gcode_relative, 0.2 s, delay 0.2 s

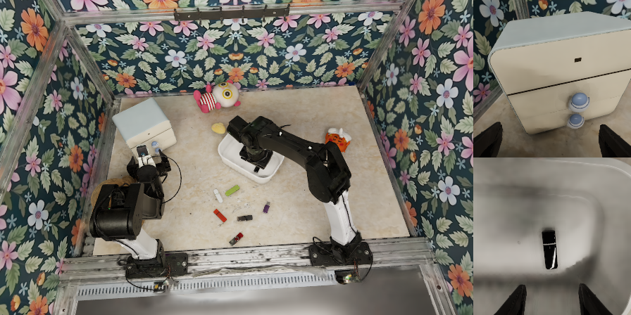R 336 -54 76, 14 -11 -98, -56 -83 2, 48. L 371 351 101, 93 29 -23, 28 -96 -8, 92. Camera -151 41 994, 49 -2 -87, -6 -100 -1

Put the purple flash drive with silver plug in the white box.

T1 G91 G1 X-20.5 Y-1.9 Z-1.7 A-0.7 B-0.5 C0.8 S48.2
